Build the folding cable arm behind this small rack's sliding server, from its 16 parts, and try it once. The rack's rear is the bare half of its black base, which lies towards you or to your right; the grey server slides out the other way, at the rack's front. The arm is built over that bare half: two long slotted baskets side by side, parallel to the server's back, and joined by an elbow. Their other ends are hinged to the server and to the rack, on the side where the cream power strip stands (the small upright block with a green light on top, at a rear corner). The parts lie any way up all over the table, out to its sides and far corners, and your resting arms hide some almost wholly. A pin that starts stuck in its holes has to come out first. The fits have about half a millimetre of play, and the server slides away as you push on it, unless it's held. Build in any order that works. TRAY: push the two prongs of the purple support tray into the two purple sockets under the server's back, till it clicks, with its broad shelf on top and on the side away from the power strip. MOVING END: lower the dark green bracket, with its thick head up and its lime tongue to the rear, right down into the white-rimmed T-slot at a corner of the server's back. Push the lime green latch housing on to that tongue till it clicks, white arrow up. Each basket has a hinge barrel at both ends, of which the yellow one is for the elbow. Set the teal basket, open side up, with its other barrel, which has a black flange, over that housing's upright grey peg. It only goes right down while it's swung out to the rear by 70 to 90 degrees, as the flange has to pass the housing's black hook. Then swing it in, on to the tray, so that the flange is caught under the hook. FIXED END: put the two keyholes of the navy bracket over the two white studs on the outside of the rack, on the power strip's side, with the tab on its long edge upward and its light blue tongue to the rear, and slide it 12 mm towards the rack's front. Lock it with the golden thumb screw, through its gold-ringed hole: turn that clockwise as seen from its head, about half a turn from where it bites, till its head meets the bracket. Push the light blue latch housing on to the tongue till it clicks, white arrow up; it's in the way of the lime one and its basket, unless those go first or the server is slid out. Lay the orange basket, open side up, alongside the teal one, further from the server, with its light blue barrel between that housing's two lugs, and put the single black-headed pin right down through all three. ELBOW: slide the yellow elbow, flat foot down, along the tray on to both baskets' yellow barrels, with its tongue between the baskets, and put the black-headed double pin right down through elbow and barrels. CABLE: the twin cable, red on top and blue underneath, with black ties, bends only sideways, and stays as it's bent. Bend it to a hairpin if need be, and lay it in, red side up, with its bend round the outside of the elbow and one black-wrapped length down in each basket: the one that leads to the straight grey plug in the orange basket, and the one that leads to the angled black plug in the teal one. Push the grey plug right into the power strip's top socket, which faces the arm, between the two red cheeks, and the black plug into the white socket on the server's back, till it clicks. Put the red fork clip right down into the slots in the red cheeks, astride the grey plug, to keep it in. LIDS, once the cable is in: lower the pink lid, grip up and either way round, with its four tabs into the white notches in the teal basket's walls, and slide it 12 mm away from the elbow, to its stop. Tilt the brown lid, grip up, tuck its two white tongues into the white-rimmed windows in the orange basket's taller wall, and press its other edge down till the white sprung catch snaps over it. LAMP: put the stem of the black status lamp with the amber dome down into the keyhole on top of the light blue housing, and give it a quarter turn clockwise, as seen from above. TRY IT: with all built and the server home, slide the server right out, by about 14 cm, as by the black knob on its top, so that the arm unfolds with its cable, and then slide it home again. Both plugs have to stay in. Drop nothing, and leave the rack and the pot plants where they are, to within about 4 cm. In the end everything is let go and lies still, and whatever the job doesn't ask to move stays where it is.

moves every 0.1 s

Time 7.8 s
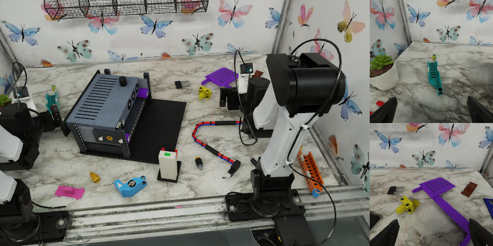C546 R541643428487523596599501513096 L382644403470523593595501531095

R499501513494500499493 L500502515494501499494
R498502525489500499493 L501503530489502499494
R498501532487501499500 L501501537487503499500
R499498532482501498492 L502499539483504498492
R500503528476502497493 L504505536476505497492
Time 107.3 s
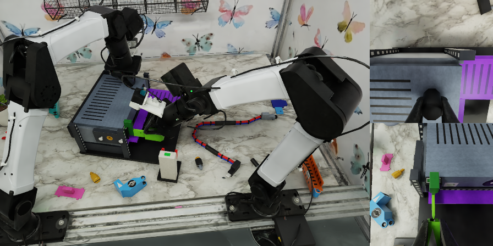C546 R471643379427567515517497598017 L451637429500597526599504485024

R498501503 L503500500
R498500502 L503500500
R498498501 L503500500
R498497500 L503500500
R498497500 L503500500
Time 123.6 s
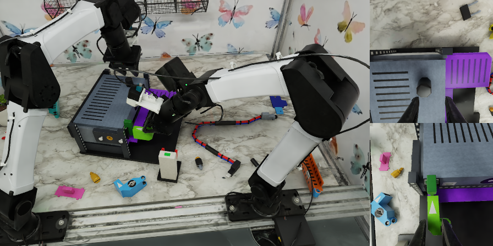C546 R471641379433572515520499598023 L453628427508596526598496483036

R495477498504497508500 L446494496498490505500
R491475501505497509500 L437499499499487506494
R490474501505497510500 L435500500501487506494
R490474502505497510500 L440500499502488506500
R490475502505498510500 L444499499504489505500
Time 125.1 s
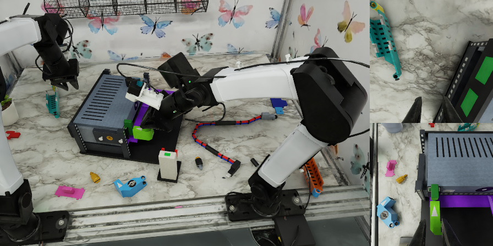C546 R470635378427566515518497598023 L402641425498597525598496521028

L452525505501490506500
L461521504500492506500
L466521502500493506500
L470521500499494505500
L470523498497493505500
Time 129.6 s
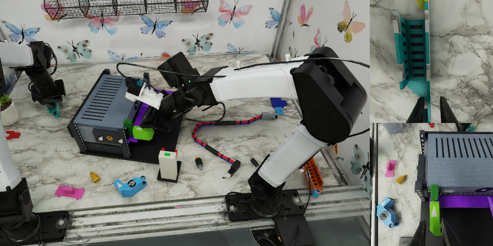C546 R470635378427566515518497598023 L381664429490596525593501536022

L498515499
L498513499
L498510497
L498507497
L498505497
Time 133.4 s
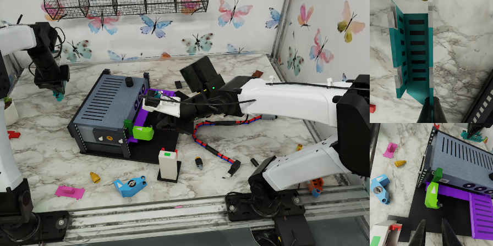C546 R482632375425562524502466594023 L391649431494597522598502519004

R519509495512495495500 L529457495503514500500
R520511495512495494500 L532459493502516500500
R523514493514495494500 L537459492502518500500
R524514492515494493500 L543459493503520499500
R525515494517493493500 L545462492503522499500
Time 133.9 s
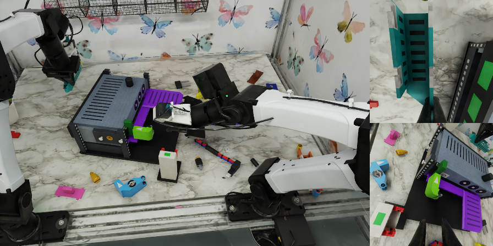C546 R488633373425560529494451587023 L403639430498597522600502499004

R522515495515494493500 L538467492502519499500
R522517494515494492500 L539470491502520499500
R522518494516493491500 L541473490502521499500
R520518495514495492500 L537478490502519499500
R520520495515494491500 L540479488502520498500
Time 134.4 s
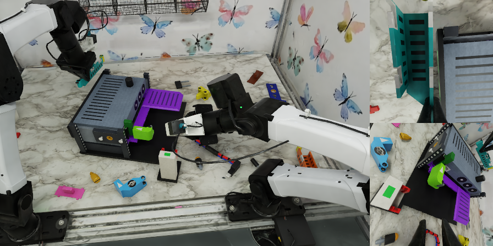C546 R495635371426557535485434574023 L418633428504598521597502476004

R520521495516494491500 L541479487502521498500
R518520496514495491500 L535480489502519498500
R518522496514495490500 L538479487503520498500
R518522497515494490500 L540480485502522498500
R517521497514495491500 L535482486502519498500
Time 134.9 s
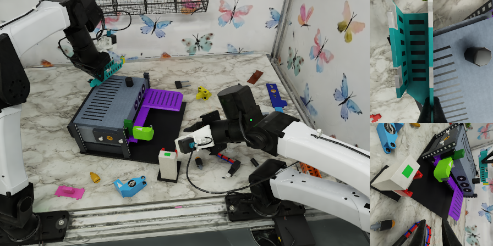C546 R501639370427555541474423558023 L432630424509598520588501453004

R512518498509497493500 L538480484502520498500
R507513498504498495500 L538482481502521498500
R505511500501500496500 L533484482501519498500
R504510500500501497500 L536485480501520498500
R503510499 L537483478501521497500
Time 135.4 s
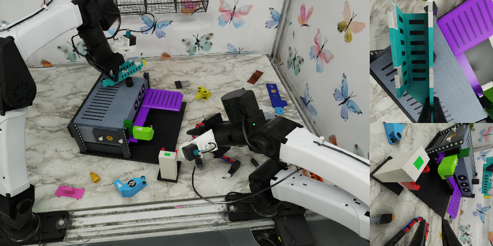C546 R503640370428555542470420552023 L445626418513598517575501434004

R503510499 L533485480501519497500
R503509499 L535485477501521497500
R502505500 L535485475501522497500
R501502500 L531486478501519497500
L533486474501520497500
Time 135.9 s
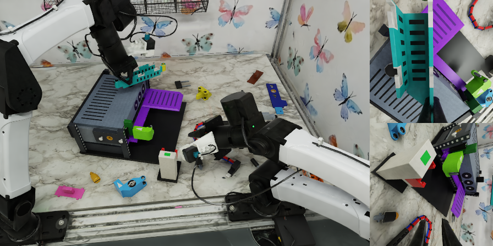C546 R504643370430557543469421553023 L457623410518597514557501418004

L533487471501522497500
L528489474501519497500
L530492472501520497500
L531496470501521496500
L527497473501519496500
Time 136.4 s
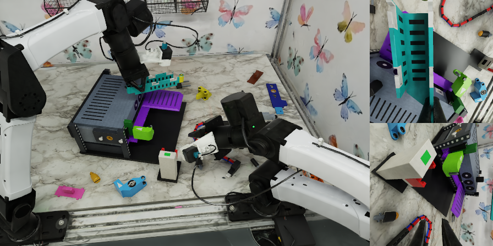C546 R504643370430557543469421553023 L468624401520598508536500407004

L527506472501519496500
L527510475502518495500
L528512476502518494500
L524503483503514493500
L520500486504512492500
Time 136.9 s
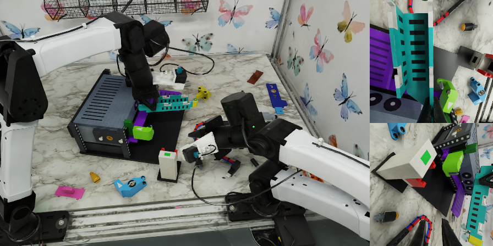C546 R504643370430557543469421553023 L476633392520598501517498402004

L516499487504510493500
L513501485503510493500
L514498486503509493500
L513496488503508493500
L512493490503507493500
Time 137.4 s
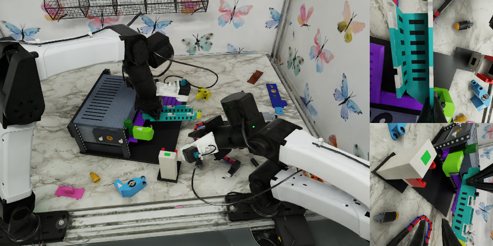C546 R504643370430557543469421553023 L479639388521598500509498400004

L511492490503506493500
L511492490502506493500
L510492490502506494500
L510492490502506494500
L509491491502505494500
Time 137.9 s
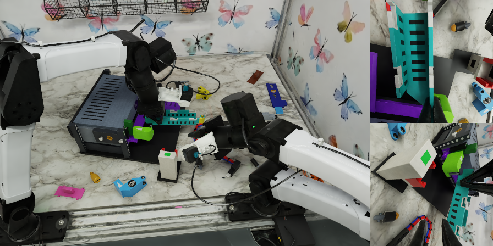C546 R504643370430557543469421553023 L480641387522598500504499400004

L507489492501504494500
L507486494501503494500
L506485494502503494500
L506486494502502494500
L506486494501502494500
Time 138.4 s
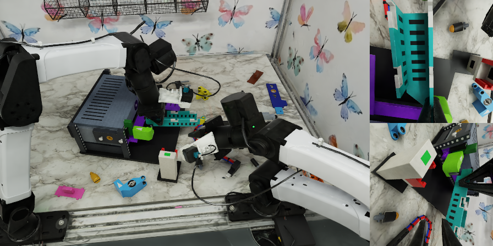C546 R504643370430557543469421553023 L481641386523597500503500400004

L505487495501502495500
L504492497500502497500
L502498498
hold
hold
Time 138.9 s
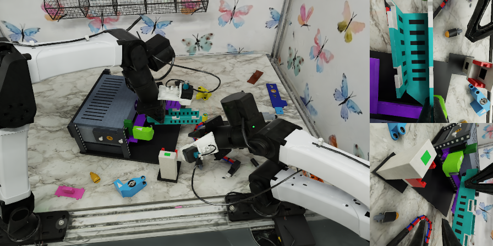C546 R504643370430557543469421553023 L482638385527596500501500400004

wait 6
L500504501
L500507502
L500510502
L500511502
L500511501
L499510501
L499509501
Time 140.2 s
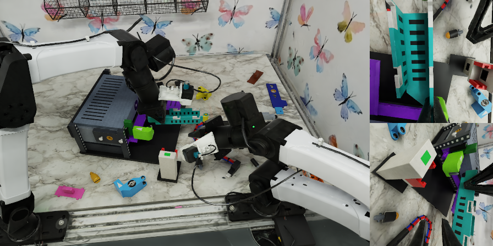C546 R504643370430557543469421553023 L483638385528596501501501400004

L498509500
L498509500
L498509500
L499506501
L500504501
L499504501
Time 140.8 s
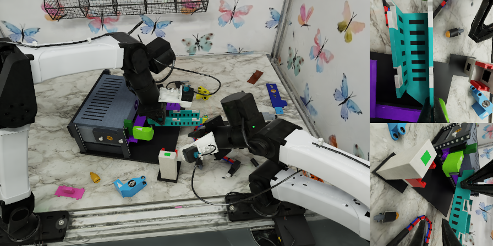C546 R504643370430557543469421553023 L482640385527596500501500400004

L499502501
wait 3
L500503500
L500505500
L499508500
L499509501
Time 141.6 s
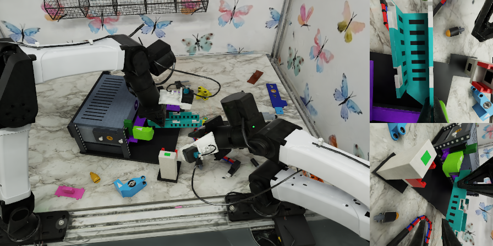C546 R504643370430557543469421553023 L482642385527596500501500400004

L500506501
L501502502
hold
hold
hold
L500505501
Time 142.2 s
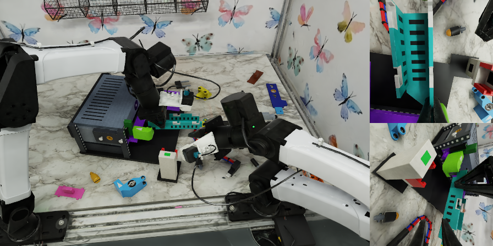C546 R504643370430557543469421553023 L482643385527596500501500400004

L500509501
L500510500
L500509501
L500508501
L500509501
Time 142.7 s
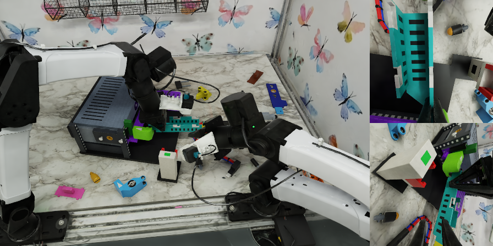C546 R504643370430557543469421553023 L482647385527596500501500400004

L500507501
L500507500500499501500
L499507500
L499508500
L498508500
